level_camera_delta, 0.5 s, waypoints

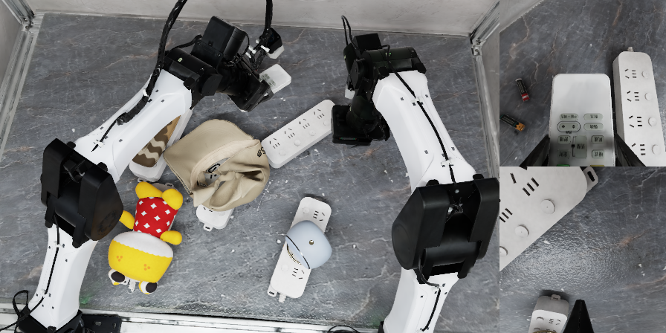R 205 740 324, 1 100 -5, 100 -1 -5, 0. L 21 726 447, 55 77 33, 59 -7 -81, 54. Camera 841, 0 94 34, 100 0 0

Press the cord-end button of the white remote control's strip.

R525460457512521502500 L593513438500499500494
